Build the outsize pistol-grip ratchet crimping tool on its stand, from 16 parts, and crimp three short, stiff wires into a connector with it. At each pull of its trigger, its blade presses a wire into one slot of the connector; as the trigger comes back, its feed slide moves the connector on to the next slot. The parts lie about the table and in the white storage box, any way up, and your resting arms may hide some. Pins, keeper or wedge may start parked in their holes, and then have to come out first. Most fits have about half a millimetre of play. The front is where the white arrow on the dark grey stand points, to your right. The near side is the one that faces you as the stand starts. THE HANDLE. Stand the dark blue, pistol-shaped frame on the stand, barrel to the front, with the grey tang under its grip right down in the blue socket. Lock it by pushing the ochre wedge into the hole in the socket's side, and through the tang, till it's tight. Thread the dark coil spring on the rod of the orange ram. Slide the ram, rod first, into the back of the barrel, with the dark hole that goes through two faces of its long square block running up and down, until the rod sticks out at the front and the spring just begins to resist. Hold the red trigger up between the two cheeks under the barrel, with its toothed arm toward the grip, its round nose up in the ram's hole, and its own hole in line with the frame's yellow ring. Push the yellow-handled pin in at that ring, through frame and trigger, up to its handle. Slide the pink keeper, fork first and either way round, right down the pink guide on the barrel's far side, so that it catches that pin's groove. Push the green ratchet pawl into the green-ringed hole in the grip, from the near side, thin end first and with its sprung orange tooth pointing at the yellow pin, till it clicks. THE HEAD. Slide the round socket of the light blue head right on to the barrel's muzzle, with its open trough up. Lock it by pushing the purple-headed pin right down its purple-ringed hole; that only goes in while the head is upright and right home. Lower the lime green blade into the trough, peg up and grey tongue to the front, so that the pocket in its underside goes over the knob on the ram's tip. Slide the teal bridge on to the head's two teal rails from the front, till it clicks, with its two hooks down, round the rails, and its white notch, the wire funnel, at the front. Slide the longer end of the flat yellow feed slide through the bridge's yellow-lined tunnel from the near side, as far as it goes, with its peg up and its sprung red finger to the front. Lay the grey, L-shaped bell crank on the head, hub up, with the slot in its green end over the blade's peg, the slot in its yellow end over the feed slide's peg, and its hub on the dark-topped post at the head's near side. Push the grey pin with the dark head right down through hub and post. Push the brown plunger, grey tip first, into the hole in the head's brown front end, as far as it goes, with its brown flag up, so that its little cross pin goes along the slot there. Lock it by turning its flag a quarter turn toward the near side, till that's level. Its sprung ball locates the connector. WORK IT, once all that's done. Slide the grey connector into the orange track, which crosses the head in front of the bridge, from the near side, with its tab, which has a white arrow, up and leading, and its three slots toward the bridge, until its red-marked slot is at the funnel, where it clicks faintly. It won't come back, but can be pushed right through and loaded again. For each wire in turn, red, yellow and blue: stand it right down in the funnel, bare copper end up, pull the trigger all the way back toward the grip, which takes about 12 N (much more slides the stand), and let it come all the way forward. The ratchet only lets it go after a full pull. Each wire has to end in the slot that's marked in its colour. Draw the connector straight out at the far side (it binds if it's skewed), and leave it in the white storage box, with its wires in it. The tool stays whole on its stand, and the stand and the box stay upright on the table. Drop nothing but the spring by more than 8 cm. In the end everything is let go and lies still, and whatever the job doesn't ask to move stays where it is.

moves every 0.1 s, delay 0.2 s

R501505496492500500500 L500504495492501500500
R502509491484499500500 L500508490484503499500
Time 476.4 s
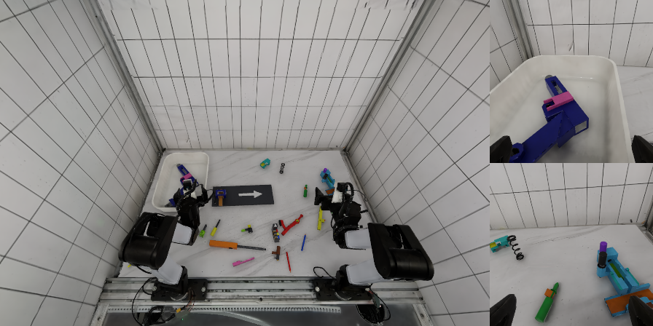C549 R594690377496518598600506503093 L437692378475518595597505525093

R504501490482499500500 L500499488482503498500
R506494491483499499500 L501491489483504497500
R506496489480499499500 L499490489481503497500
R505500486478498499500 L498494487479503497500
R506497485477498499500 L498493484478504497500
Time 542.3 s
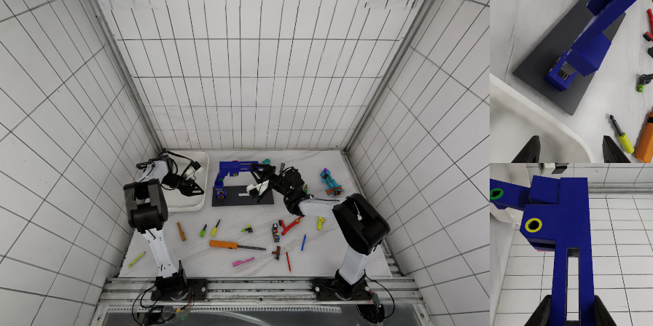C549 R507663386420496560503400497032 L449698377571570508552455428047

R500506500
R500504500
R501503500
R501503500
R501500501
R502496502
R502499502
R502502502
R501502502
R501502502
R502501502
R502500502
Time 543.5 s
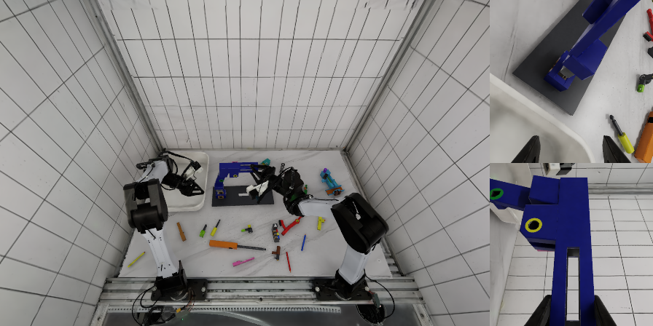C549 R507665386420497560502400498032 L449698377571570508552455428047

R502500501
R502499501
hold
R501500500
R501501500
R502502500
R502503499
R500502499
R499501500
R498500500
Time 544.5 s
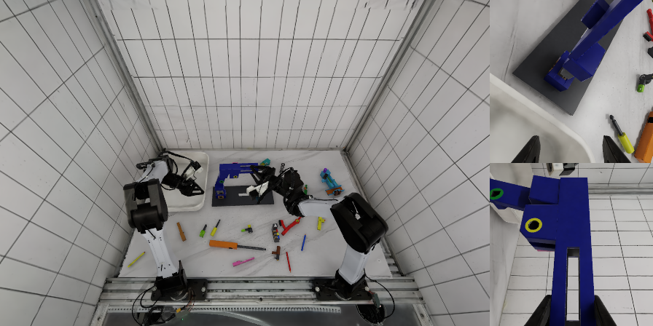C549 R507666385420498560502400499032 L449698377571570508552455428047

hold
R501499500
R503499500
R503499501
R502499501
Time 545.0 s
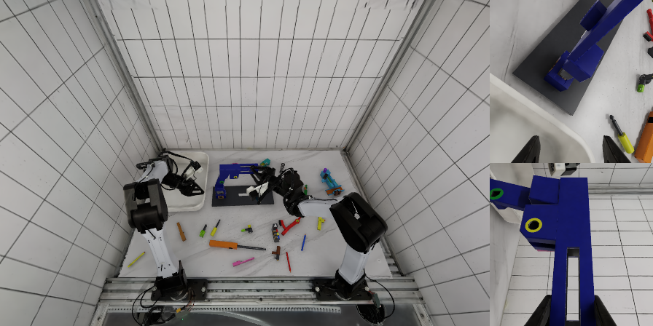C549 R507667385420498560502400499032 L449698377571570508552455428047

R501498502
R501498503
R500498503
R499498503
R498497502
R498496501
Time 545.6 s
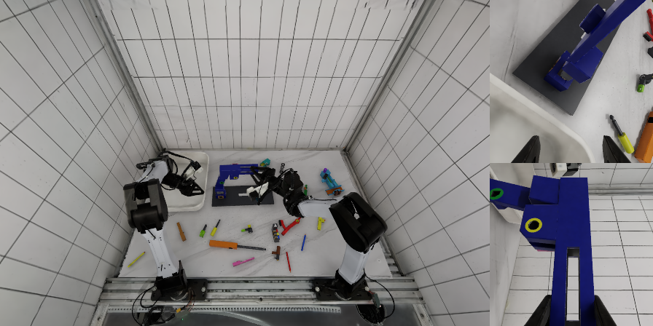C549 R507668385420499560501400500032 L449698377571570508552455428047

R498496501
R500497502
R501499502
R501500502
R500502501
R500503501
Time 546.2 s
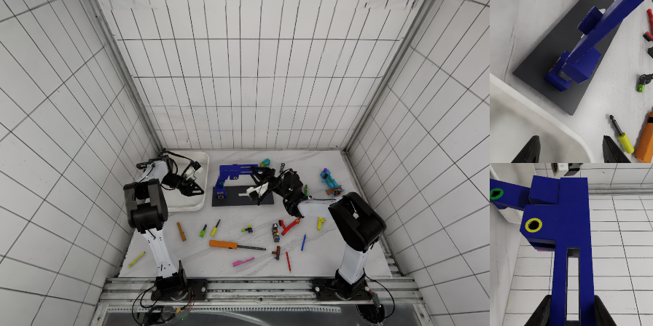C549 R507668385420498560502400499032 L449698377571570508552455428047

R500503501
R501503500
R501502500
R501502500
R501502501
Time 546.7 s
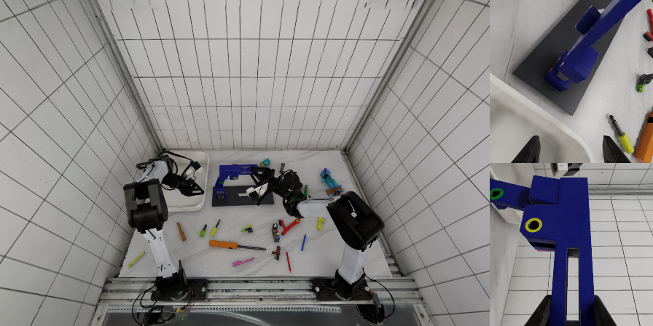C549 R507668385420497559502400498032 L449698377571570508552455428047

R501502501
R501502501
R501502501
R501502501
R501502501
R500502500
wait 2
R501498501498501499490
R502495502497501499490
R502487501498501499490
R502480501499502500490
R501481501
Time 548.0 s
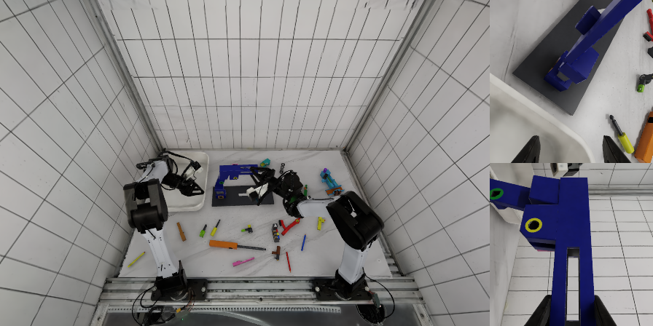C549 R507668386420497559503400498032 L449698377571570508552455428047

R500484501
R500483501
R499483500
R499482500
R499482500
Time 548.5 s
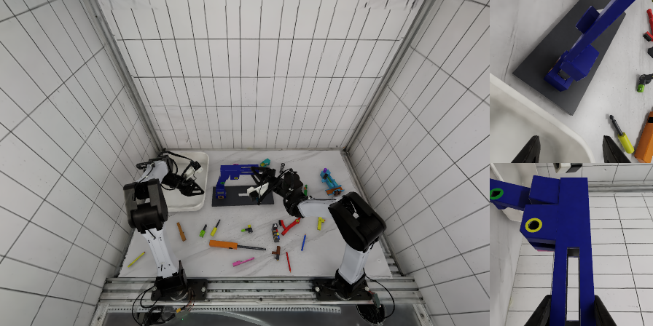C549 R507669386420499561501400501032 L449698377571570508552455428047

R499482500
R499482500
R499482499
R499483499
R499486500503500501490
R500490501
R500495501
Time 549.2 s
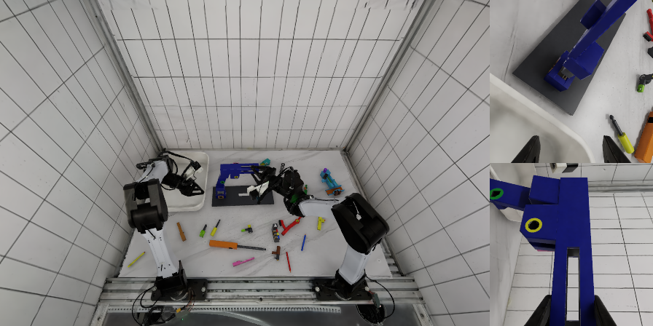C549 R507665386421499561502400500032 L449698377571570508552455428047

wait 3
R498501499501499501490
R497503497
R497503497501498501490
R497503498
R497504498
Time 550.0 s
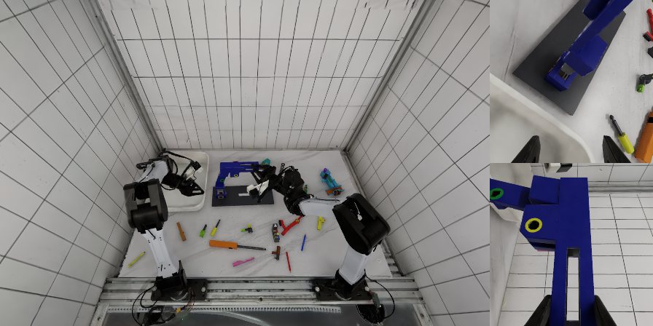C549 R507664386421498561502400499032 L449698377571570508552455428047

R497505498
R497505498
R497505498
R497506498
R497508498
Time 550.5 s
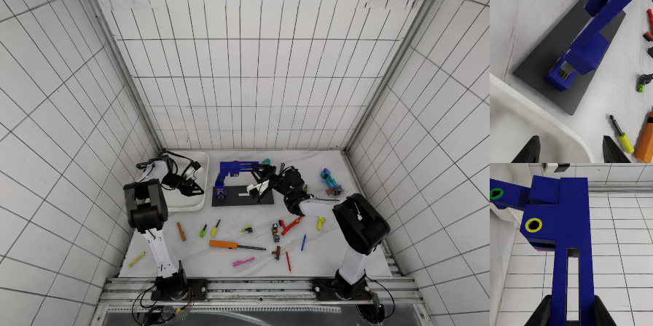C549 R507663386421496561503400497032 L449698377571570508552455428047

R498510499
R498510499497499499490
R499508499
R500505499
R500505499
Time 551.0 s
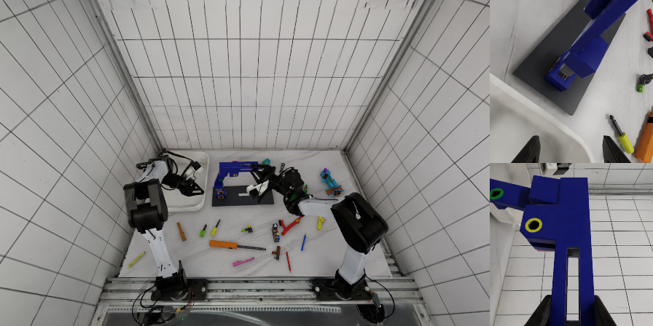C549 R507664386420496559503400497032 L449698377571570508552455428047

R500505499
R500505499
R501505500
R501504500
R501503500
R501502500
hold
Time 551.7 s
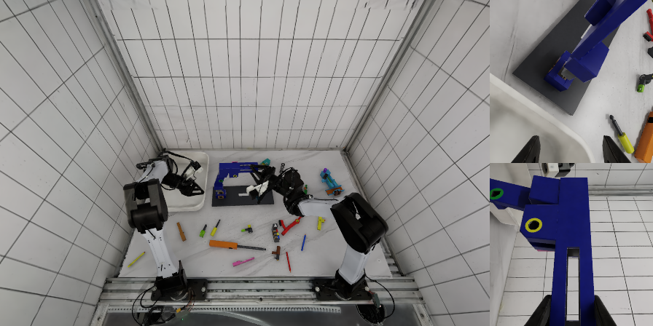C549 R507665385419497559503400498032 L449698377571570508552455428047

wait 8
R501499501
R502500501
R503500502
R503502502501501500490
R501501501
R500501500
R501500500
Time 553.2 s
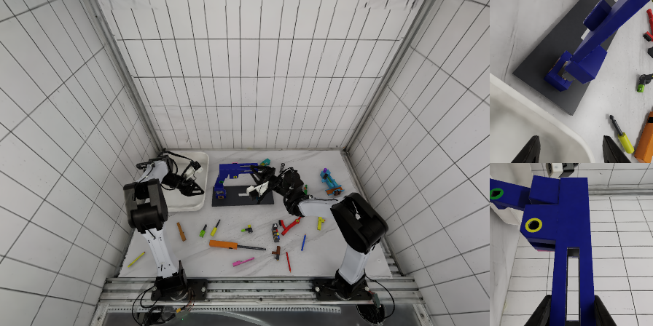C549 R507666385419498559502400500032 L449698377571570508552455428047

R503500501
R503499503
R502497504
R500497503
R498497503
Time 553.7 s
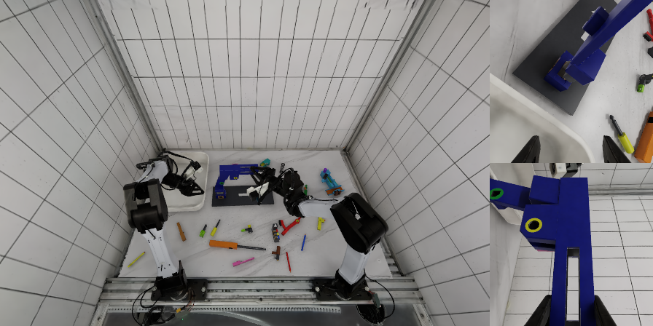C549 R507667385420499559502400500032 L449698377571570508552455428047

R497497503
R496497502
R498497502
R499497501
R500497502
R502497502
R501498502
R501500502
R501501502
R501503503
R500505504
R500506504
R500505503
R500502502
R500502502
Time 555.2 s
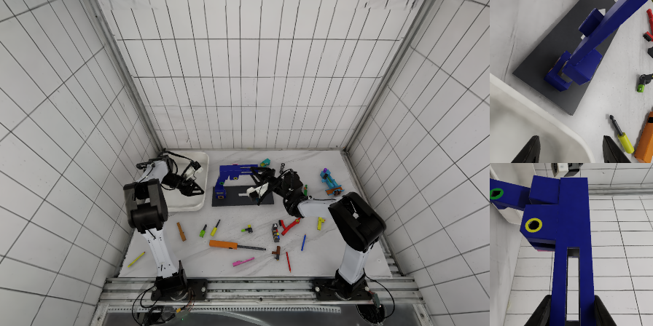C549 R507668385420498559502400500032 L449698377571570508552455428047

R501502502
R501502502
R501502502
hold
hold
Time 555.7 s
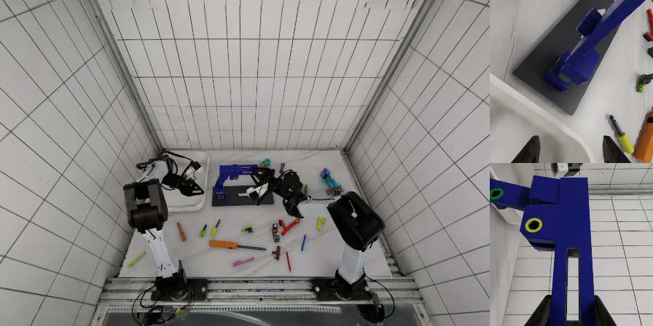C549 R507668385420497559503400499032 L449698377571570508552455428047

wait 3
R501497501499501499490
R501494501498501498490
R502486501499501499490
R502479501
R502481501
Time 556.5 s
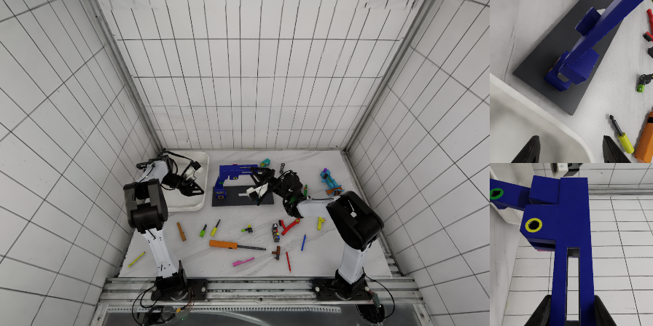C549 R507668385420497559503400499032 L449698377571570508552455428047

R501484501
R501485501
R500484501
R500484501
R500484501
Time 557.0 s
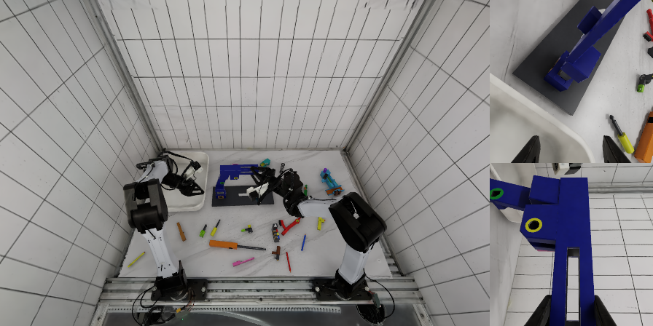C549 R507668386420499560501400500032 L449698377571570508552455428047

R500484501
R500484500
R500484500
R500486500
R500488500503500502490
R500492500
R500496500
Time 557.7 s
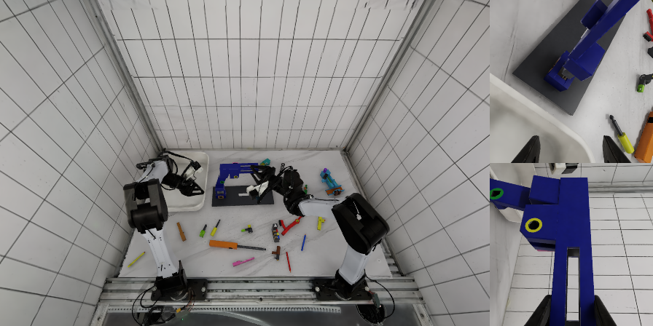C549 R507665386420499560501400500032 L449698377571570508552455428047

R500497500
R500497500
R500497500
R500497500
hold
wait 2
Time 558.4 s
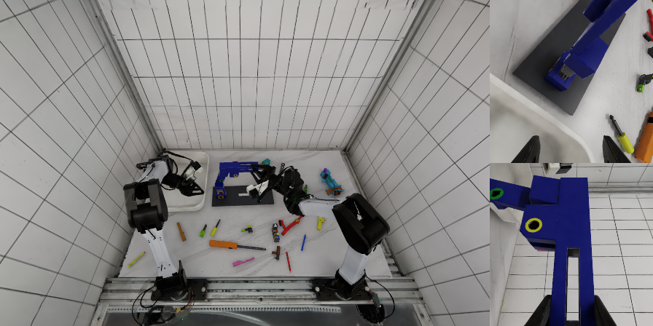C549 R507664386420498560502400499032 L449698377571570508552455428047

hold
R500502500
R500503500
R500502500
R500501499
R499499499500499500490
R499502499
R499505499
R500505500
R500506500
R500508500
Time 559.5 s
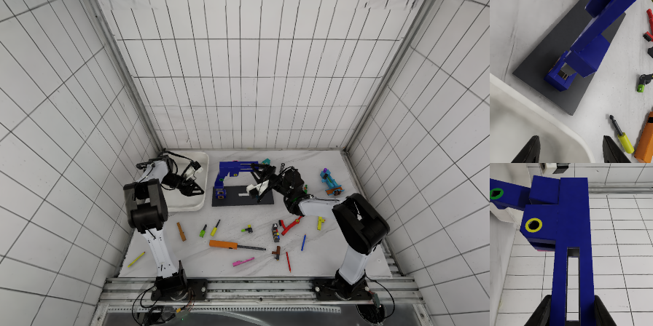C549 R507663386420496560503400497032 L449698377571570508552455428047

R499509500
R499509500
R499510500
R499510500
R499510500
R499509500
R500506499
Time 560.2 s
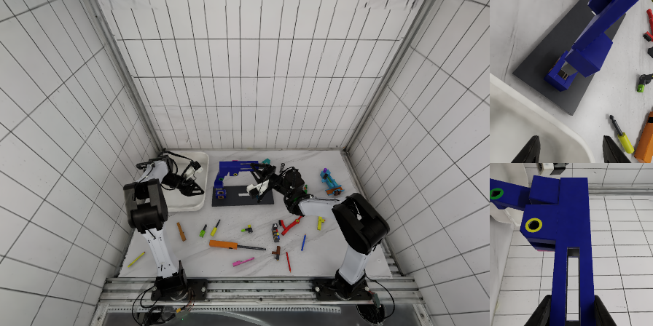C549 R507663386420495560503400497032 L449698377571570508552455428047

R500504499
R500503499
R500502499
hold
hold
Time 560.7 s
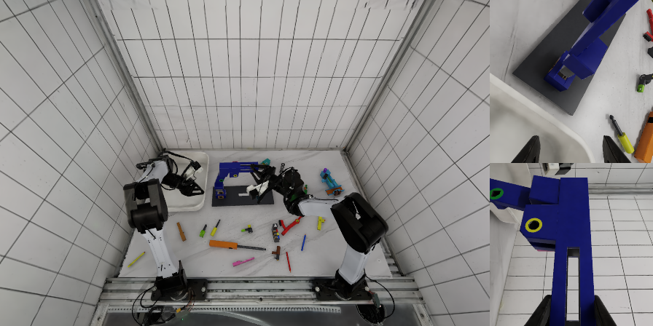C549 R507665386420497560503400498032 L449698377571570508552455428047

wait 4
R500500500499501499490
hold
hold
hold
R501499501
R501498501
R501497501
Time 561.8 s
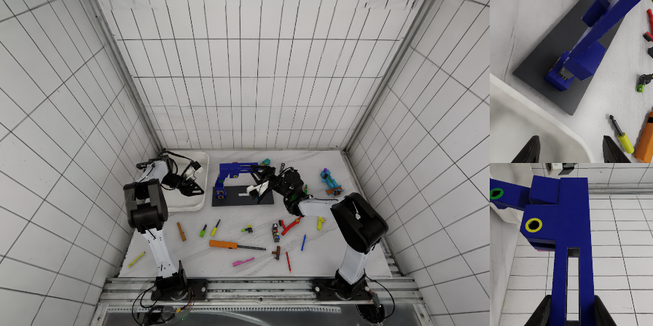C549 R507666386420498560502400499032 L449698377571570508552455428047

R501496501
R501495500
R500495500
R500495499
R500495500
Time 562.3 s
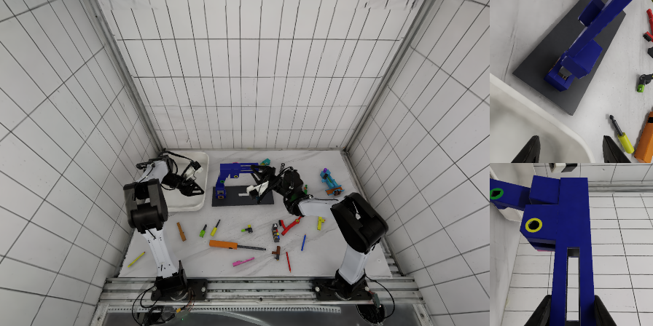C549 R507666386421499561501400500032 L449698377571570508552455428047

R500495499
R500495499
R500496499502499501490
R500497498
R499500498
R499501498
R501502499
R503503499
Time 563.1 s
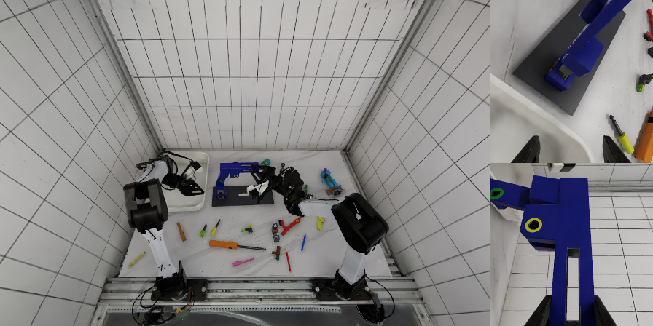C549 R507665386421498561501400499032 L449698377571570508552455428047

R501504500
R497505500
R496505499
R494505498
R495505498
R496505497
R498505497
R500506497
R501506498
R502506500
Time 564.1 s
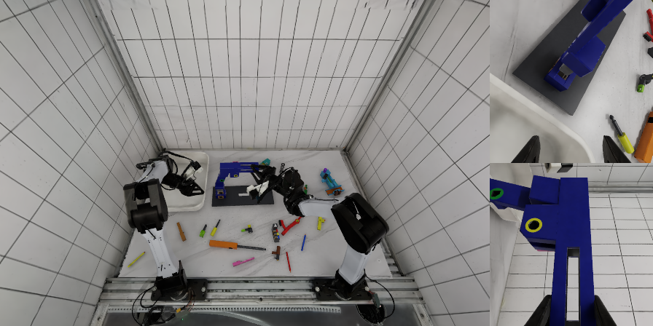C549 R507665386421497561502400498032 L449698377571570508552455428047

R501505502
R499505502
R497506501
R496507500
R496508500
R497510500
R497513500
R497516500
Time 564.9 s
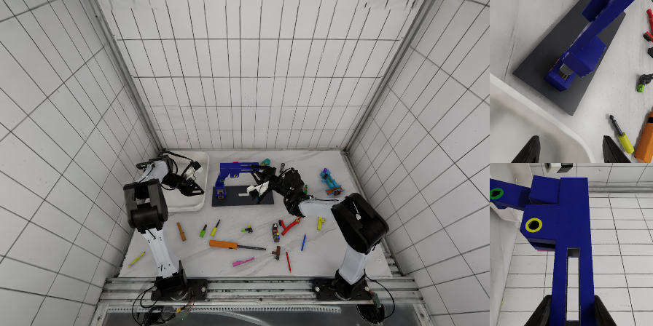C549 R507665386421497561502400497032 L449698377571570508552455428047

R497517500
R497519501
R497521501497499498490
R497521501497499498490
R497521501497499498490
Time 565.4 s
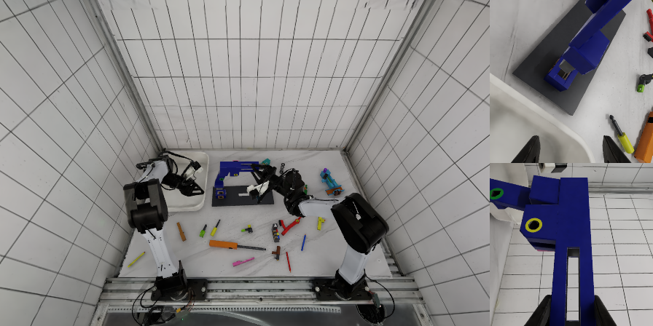C549 R507663386421494560504400495032 L449698377571570508552455428047

R497521501497499498490
R498519500497499498490
R499512499
R499502499
R499502499
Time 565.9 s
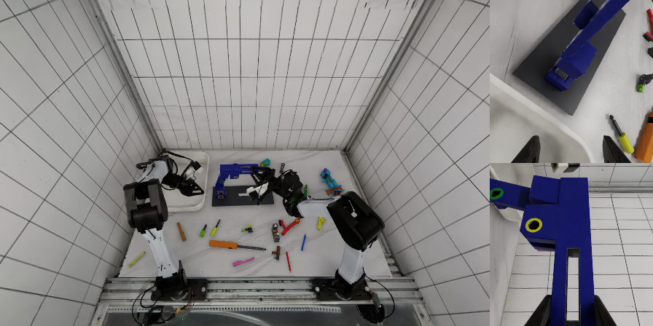C549 R507668386420497561502400498032 L449698377571570508552455428047

R499502499
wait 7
R499498499498500499490
R499494499497499499490
R499487499498499499490
R500480498499499500490
R500482498
R499484499
R500482500
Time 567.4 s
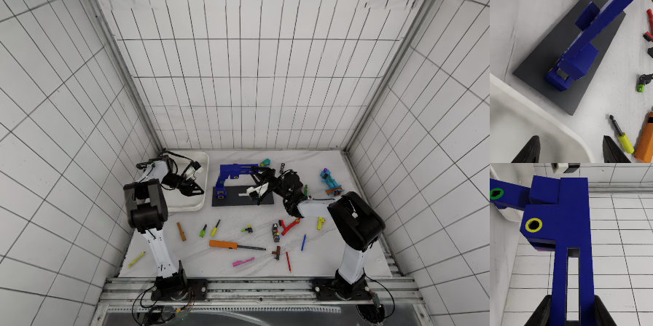C549 R507669386420499560501400500032 L449698377571570508552455428047

R499482500
R499482500
R499482500
R499482500
R499482500
R500483499
R500484499
R500486499
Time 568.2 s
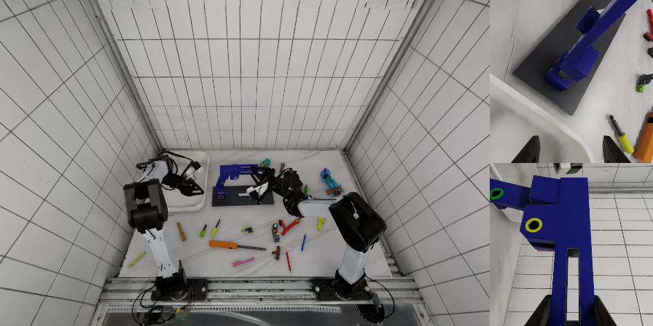C549 R507668386420500560500400500032 L449698377571570508552455428047

R500490501
R500494501
R500497501
R501498500
hold
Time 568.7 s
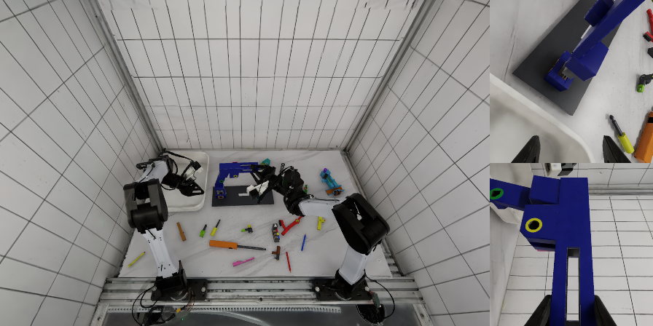C549 R507665385420498559502400499032 L449698377571570508552455428047

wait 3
R501500501
R501502501501501500490
R501503501
R501504501
R501505501
R501506501
R501506501
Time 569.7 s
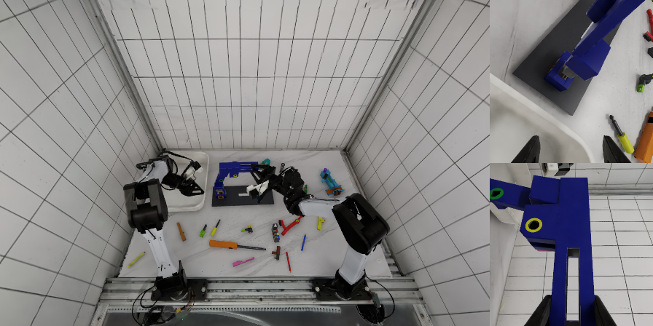C549 R507664385420497559503400498032 L449698377571570508552455428047

R501506501
R501506501
R501507501
R501507501
R501507501
R501507501
R500507501
R500506501
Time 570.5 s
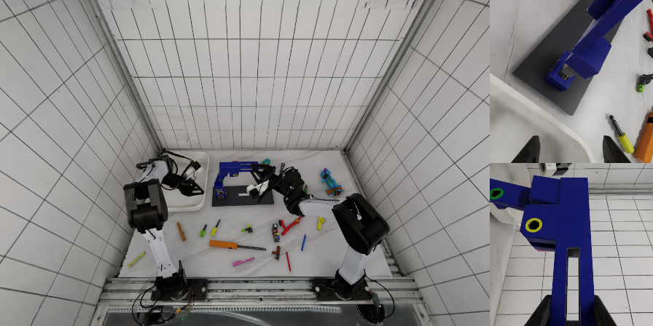C549 R507663386420496560503400498032 L449698377571570508552455428047

R500506501
R500505501
R500505501
R500503500
hold
R500501499
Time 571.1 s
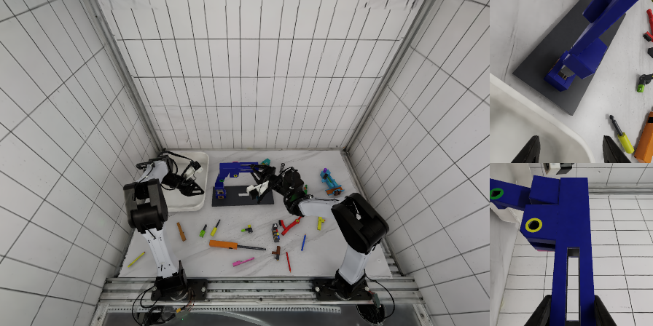C549 R507665386420497560502400498032 L449698377571570508552455428047

R500502500
R500502499
R499502499
hold
R498499499
R497499498
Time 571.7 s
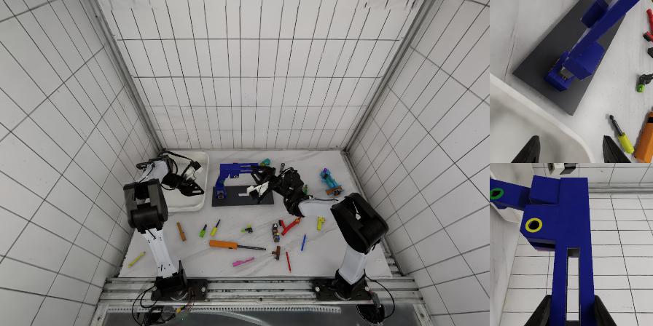C549 R507666386420498560501400499032 L449698377571570508552455428047

R498498498
R501499497
R503499499
R504499500
R503496503
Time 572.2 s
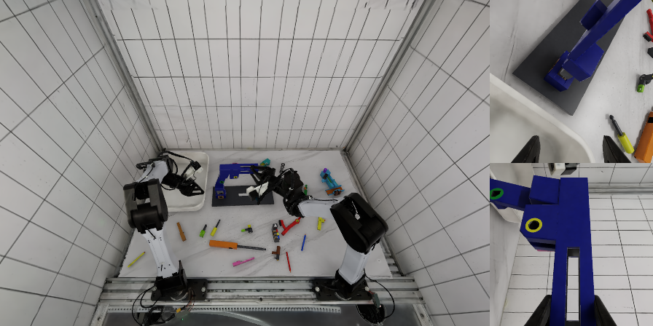C549 R507667385420499560501400499032 L449698377571570508552455428047

R502496504
R499496504
R497496504
R496494502
R495493500
R497494501
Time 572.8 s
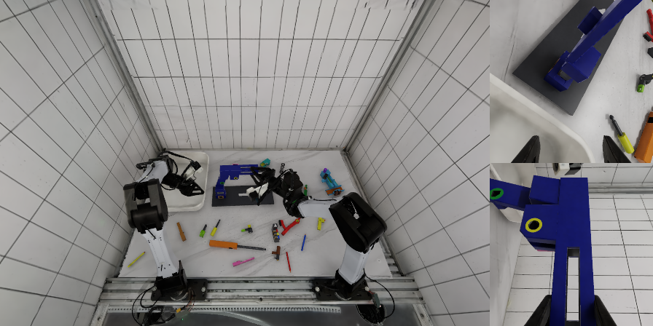C549 R507668385420499560501400500032 L449698377571570508552455428047

R499495503
R500496503
R500497502
R500499502
R501502502
R501502502
R501502501
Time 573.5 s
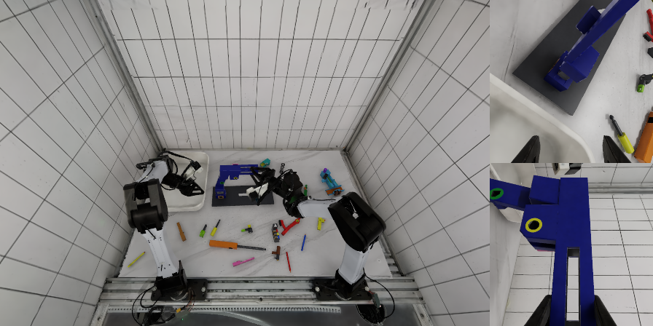C549 R507668386420498560502400499032 L449698377571570508552455428047

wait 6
R500501500498499499490
R500501500498499498490
R500501501498500498490
R500501501498500498490
R500501501498500498490
hold
R500501500497500498490
R500502500497500498490
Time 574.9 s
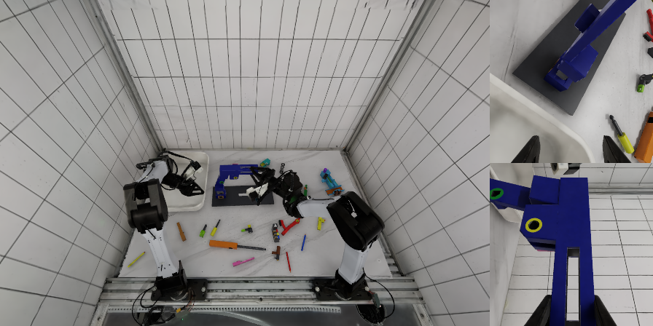C549 R507668386420497560502400498032 L449698377571570508552455428047

R500502500
hold
R499499499
R499498498
R500499498
